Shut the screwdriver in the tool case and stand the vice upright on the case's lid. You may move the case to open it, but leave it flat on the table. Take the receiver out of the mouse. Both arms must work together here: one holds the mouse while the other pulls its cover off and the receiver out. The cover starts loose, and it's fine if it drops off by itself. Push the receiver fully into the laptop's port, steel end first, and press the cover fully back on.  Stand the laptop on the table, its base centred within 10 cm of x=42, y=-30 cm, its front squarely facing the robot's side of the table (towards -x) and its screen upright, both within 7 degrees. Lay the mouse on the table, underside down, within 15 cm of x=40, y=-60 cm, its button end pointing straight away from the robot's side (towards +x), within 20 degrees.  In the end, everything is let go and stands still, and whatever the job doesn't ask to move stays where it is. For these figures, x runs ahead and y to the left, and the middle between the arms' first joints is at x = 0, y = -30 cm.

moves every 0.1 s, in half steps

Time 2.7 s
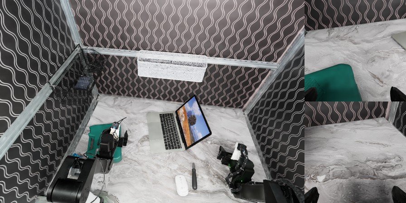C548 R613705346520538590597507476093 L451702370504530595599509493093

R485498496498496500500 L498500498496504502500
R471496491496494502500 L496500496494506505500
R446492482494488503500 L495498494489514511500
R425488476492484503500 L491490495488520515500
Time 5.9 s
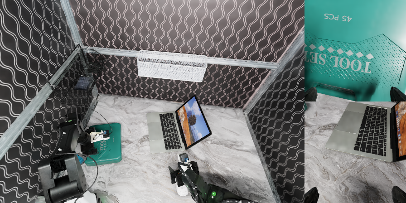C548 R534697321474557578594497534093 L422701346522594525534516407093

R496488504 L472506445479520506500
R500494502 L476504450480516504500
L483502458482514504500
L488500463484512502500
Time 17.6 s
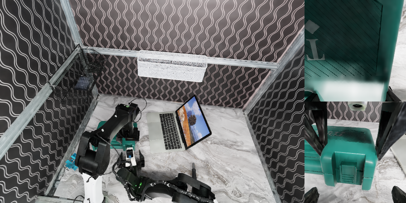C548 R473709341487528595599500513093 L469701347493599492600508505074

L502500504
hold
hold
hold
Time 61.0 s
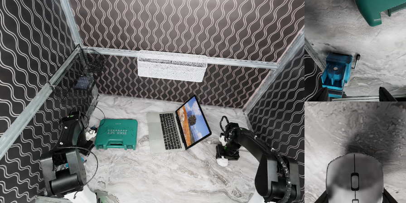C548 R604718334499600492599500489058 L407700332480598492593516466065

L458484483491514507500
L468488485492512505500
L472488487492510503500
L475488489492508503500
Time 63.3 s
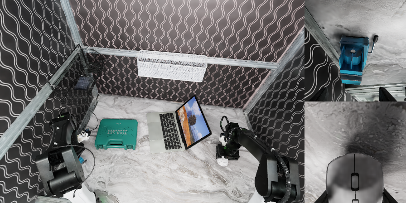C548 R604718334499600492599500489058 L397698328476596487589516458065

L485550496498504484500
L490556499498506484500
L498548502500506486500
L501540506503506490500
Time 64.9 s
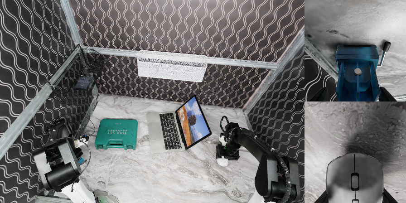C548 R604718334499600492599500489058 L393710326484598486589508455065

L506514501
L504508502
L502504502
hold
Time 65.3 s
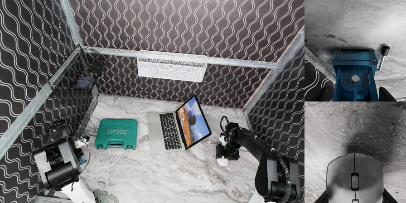C548 R604718334499600492599500489058 L394712327486598486589507455065

hold
hold
hold
L500500498500502500460
L500500498500500500460
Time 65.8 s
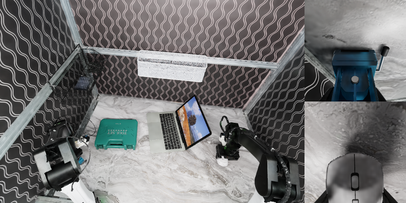C548 R604718334499600492599500489058 L394712327486598486589506455040

L500500500500500500460
L498498500500500502466
L498498500500500502466
L498498500500500502466
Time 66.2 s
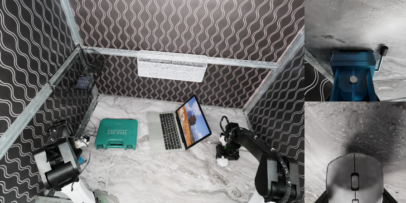C548 R604718334499600492599500489058 L394712326486598486589506455035

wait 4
L500488500
L500476500
L502452502502504500490
L504430502502508502490
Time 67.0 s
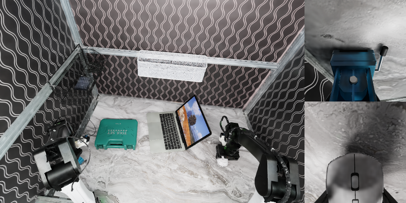C548 R604718334499600492599500489058 L394711326487598486589506455035

L510422503502522502490
L517424504504534504490
L525434503502544504490
L531444505500552504490
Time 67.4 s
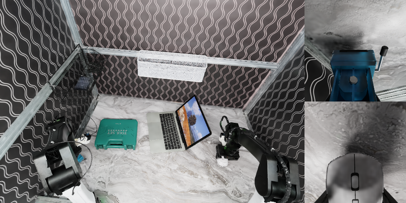C548 R604718334499600492599500489058 L396704328485598489582507443035

L531450509501556506490
L529452509501558506490
L531454509501558506490
L531456511501558506490
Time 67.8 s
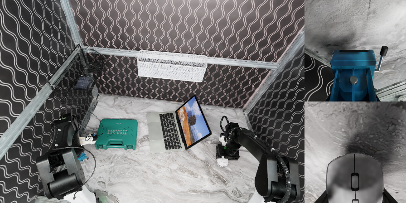C548 R604718334499600492599500489058 L401700332481598495564508423035

L534456514498558504490
L536456516498558504490
L539454522498558504490
L539448528503558506490
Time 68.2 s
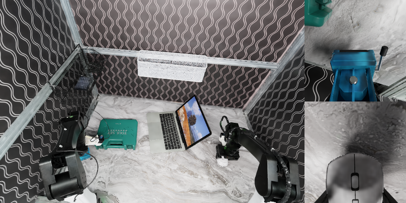C548 R604718334499600492599500489058 L407698335481598498540506408035

L542442538505558506490
L543440544507558505490
L547442547507556505490
L550446549505556506490
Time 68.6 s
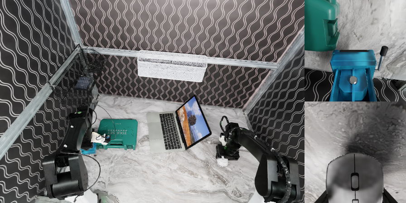C548 R604718334499600492599500489058 L415693343481598505513507401035

L556452552502556504490
L560458556500556504490
L565468559498554502490
L567474559498552502490
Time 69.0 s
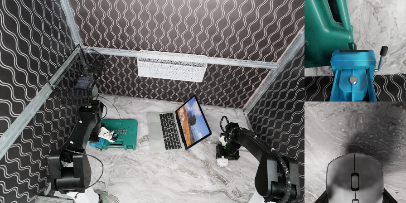C548 R604718334499600492599500489058 L426690353483598510485508401035

L551476545498540502490
L551476545500538502490
L558476548500538500490
L558478548500536500490
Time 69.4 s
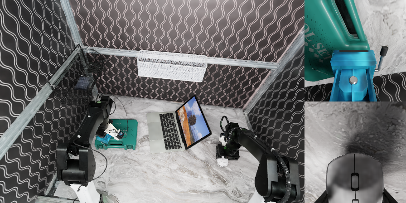C548 R604718334499600492599500489058 L435689361484598512466506406035

L564482553500536500490
L566484553500536500490
L568484553500536500490
L568490551500536498490
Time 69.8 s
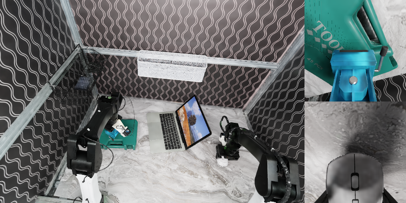C548 R604718334499600492599500489058 L445689370486598514450505413035

L559496544500532498490
L550500535500526498490
L535508522500518500490
L524510515502514500490
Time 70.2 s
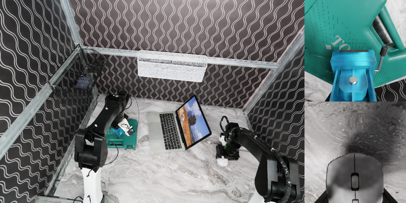C548 R604718334499600492599500489058 L452693375488598513441503419035

L518510514504510500490
L515510512506508497490
L513512509504506498490
L513510509504504498490
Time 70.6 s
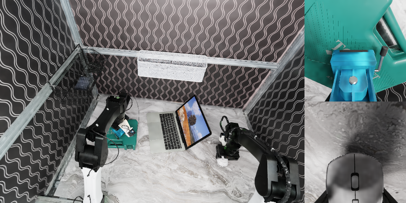C548 R604718334499600492599500489058 L452696375488598513439504420035

L513508509504504500490
L513508509
L513508507
L513506507
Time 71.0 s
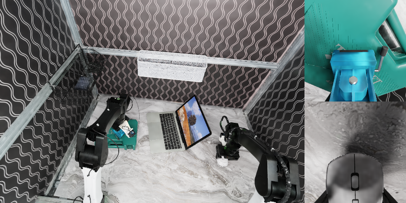C548 R604718334499600492599500489058 L453698375488598514439504421035

L511502507
L511500507
L511500507
L511500505
L511500505
L511500505
L509500505
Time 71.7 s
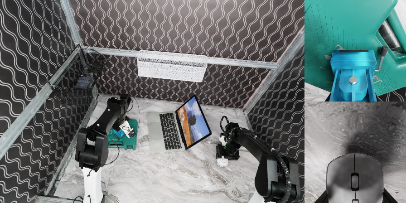C548 R604718334499600492599500489058 L453698375487598514439503421035

L509500505
L509500505
L506500503
L504500502
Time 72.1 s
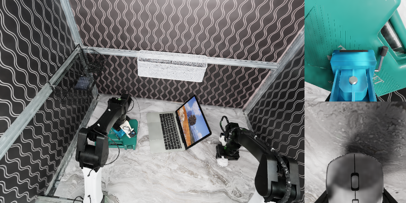C548 R604718334499600492599500489058 L453698376488598515438504422035

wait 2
R500490500
R500480500 L500500500
R492462499504502502500
R484444498510506503500
R465436494521512508500 L500500500500500500528
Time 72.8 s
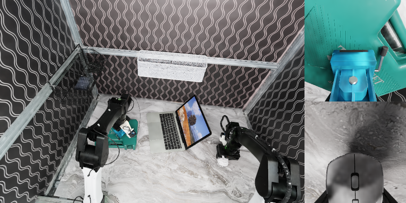C548 R603716334498600492599501488058 L454698376488598515438504422036

R451430491532518513500 L500500500500500500528
R432440487538522520500 L500500500500500500525
R422454486541524524500 L493500495
R421462493543526529500 L493488493
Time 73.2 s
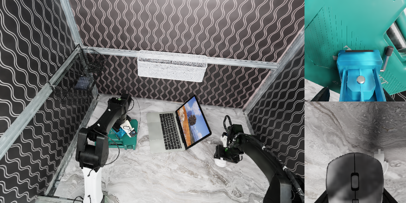C548 R594707330491599508598510480058 L455698377490598517438507422061

R420460503546526533500 L493476493
R420454509546524537500 L499452488498500502500
R419450513547522541500 L502434482500500500500
R417448511545520543500 L516436464505500489500
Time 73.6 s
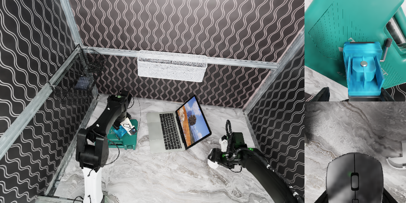C548 R583703327478594527592529474058 L456692378491598518437509422061

R417448511541518548500 L527442449510500479500
R415446511540514550500 L539446433516502466492
R415442511538512552500 L549448436526502459492
R413440510536508554500 L556456444529502453491
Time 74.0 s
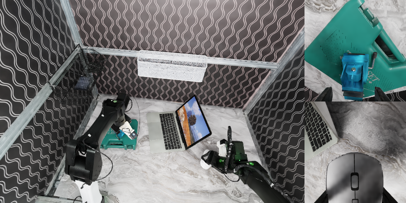C548 R571698325462583542582551473058 L461686367506597523438522425053

R413436510536506556500 L563460453531504450500
R413434510535502559500 L564464459533506448493
R412432508533500561500 L566462463533508448495
R412426506531496561500 L566460463533510448492
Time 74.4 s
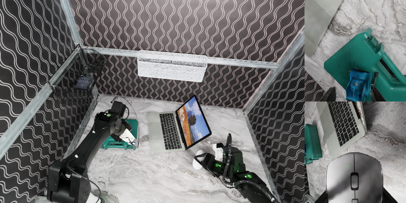C548 R558694323445567549566571478058 L468683357528590534442544432044

R412422506529494561500 L567456465532512446495
R412416504527490561500 L566456463532514446492
R414414501527486563500 L566456463530514446495
R413412497525482564500 L566454463531516448491
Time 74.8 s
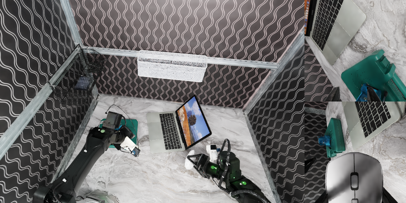C548 R546688322428549550547587483058 L477680349551576542450565443034

R413410495525480562500 L566452463531518448494
R413410494521476560500 L562452461531520448491
R414410489521474560500 L562450461531522448494
R420410487518472558500 L560448461531524448493
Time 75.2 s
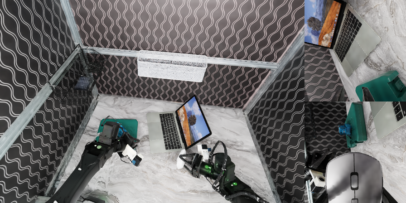C548 R533683320414529542526596487058 L485677341570557543461581456023

R424408482520470556500 L560448459533526450500
R440412484521476548500 L560446459533528450500
R456416485521480542500 L560444457533530452500
R474428487522488532500 L558440457533530452500
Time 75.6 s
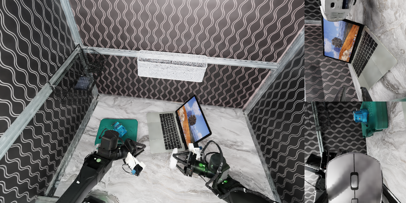C548 R525677319406513533510599489058 L494674333585536538474592471021

R487440487521492522500 L555440454535530452500
R493452489518494516500 L553440452537528452500
R497460488515496512500 L551436450537526452500
R497464490515496510500 L551434452537522452500
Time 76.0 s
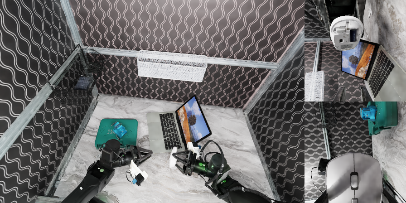C548 R524674319405508531506599491058 L503671325595515526489598486021

R497468492515498510500 L549432454535518454500
R499470492515498508500 L533438472528510465500
R499476494511498507500 L528446483521502472500
R500482496509500505500 L523452491518496478500
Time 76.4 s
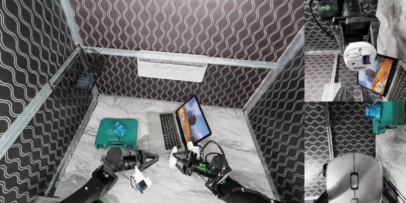C548 R523672318405504531503600495058 L510666318599498517502600497021

R500486498506500503500 L525470491510494483500
R502492498 L520480498507490487500
R502494500 L515484504503488490500
L511486507501488492500
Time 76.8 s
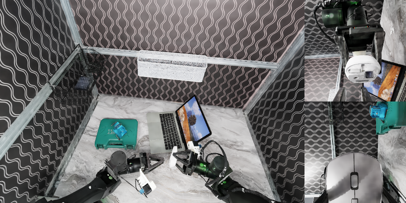C548 R523670318405502530501600498058 L514664315599495515505600501021

L509488509501488492500
R500504502 L507488509501490492500
R500504502 L509486507501490492500
R500504502 L509484505501490492500
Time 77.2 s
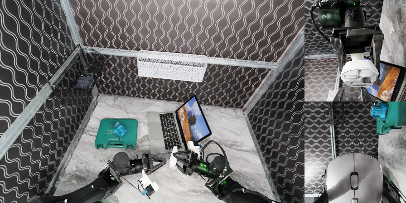C548 R523670318405502530501600498058 L517665314599495515505600500021

R500504502 L505482506501490492500
R500504502 L499482512501490492500
R500504502 L496480515501490492500
R500504502 L495480513501492492500
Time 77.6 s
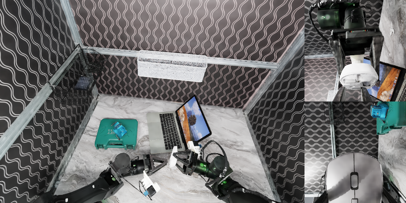C548 R523670318405502530501600498058 L518666314599495516505600500021

R500504502 L495480511501492492500
R500504502 L495480511501492492500
L495482509501494492500
L496486504501496494500
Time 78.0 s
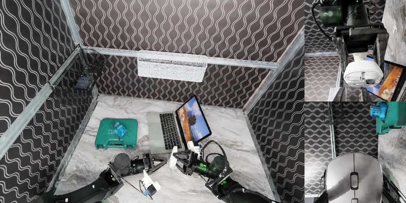C548 R523670318405502530501600497058 L517664315598493519507600501021

L496490502
L498496500
hold
hold
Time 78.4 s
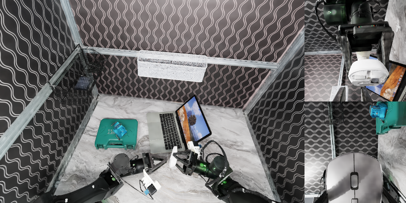C548 R523670318405502530501600497058 L517663315598491519509600501021

hold
hold
hold
L500504500
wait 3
L502506500
L504508500
L510512501
L514514502498500500500
L512510503
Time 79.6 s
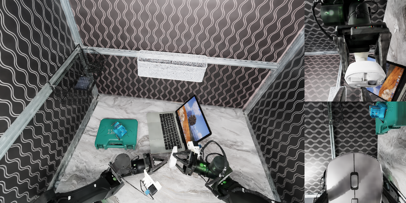C548 R523671318405502530502600497058 L518665316598492519508600500021

L512504501
L512500501
L516500500
L516500500
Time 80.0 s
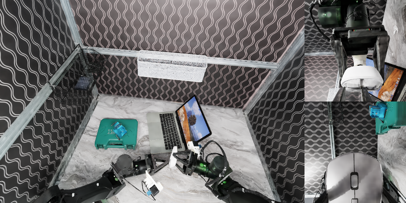C548 R523671318405502530502600497058 L520666315598492519508600500021

L512496501
L510492503
L507492505
L507492505
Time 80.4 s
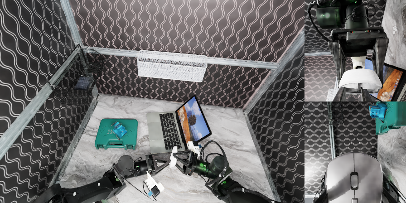C548 R523671318405502530502600497058 L521666315598492519508600500021

L504492504
L504492504
L504492504
L504492504
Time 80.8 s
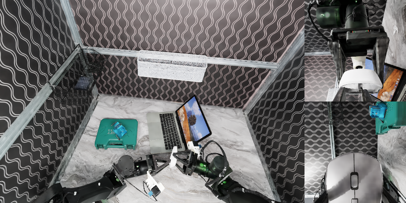C548 R523671318405502530502600497058 L521666315598492520508600500021

L504492502
L502492502
L500494500
L500494500
L500496500
L500496500
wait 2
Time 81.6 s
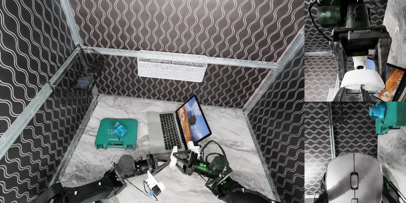C548 R523670318405502531502600497058 L521665315598492520508600500021

hold
L500498500500500500495
L500498500498500500495
L500498500498500500491
L500500500498500500493
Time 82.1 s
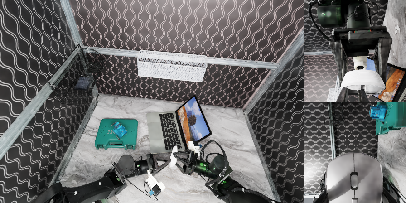C548 R523670318405502531502600497058 L521665315598492520509600500014

L500500500500500502494
L500500500500500502495
L500500500500500502495
L500500500500500500506
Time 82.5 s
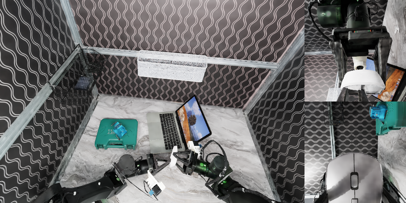C548 R523670318405502531502600497058 L522665315598492520508600499013

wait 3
L498500500
hold
L494500501
L492500501
L492500501
L488500501
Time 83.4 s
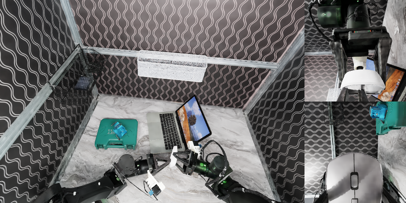C548 R523670318405502531501600497058 L521665315598492519508600499013

L488502501
L488502503
L490502503
L490502505
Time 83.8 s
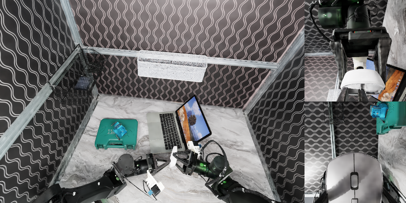C548 R523670318405502530501600498058 L521665315598492518508600499013

L490502503
L490502503
L492502503
L492502503
